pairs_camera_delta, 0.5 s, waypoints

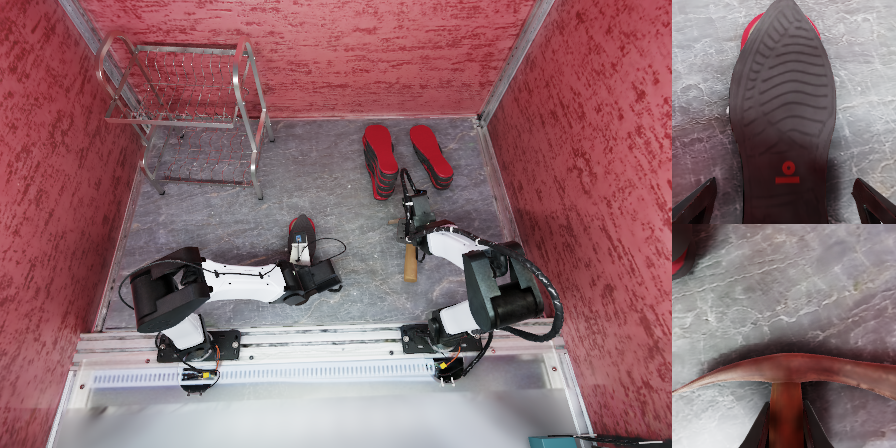R 223 20 1043, 6 -3 100, 99 11 -5, 23. L -92 118 981, -3 -19 98, 100 -2 3, 94. Camera 955, 1 -46 -89

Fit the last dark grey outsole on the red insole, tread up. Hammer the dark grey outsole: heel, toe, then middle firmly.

R: position x=+1 y=-5 z=-20 rotation rx=-0.8 ry=+0.9 rz=+0.9 grip=-21 | L: position x=-9 y=-11 z=-44 rotation rx=-4.6 ry=-1.5 rz=+1.6 grip=+1
